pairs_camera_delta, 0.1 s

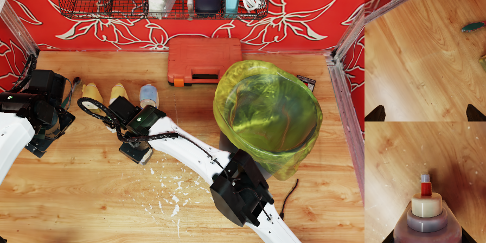R -134 77 839, -24 31 92, 50 -77 39, 55. L -353 33 747, -35 22 91, 52 -76 39, 80. Camera 838, -2 -47 -89

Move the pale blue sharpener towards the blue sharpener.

R: position x=+1 y=-2 z=+0 rotation rx=+0.3 ry=+0.2 rz=+0.0 grip=-40 | L: grip=+1
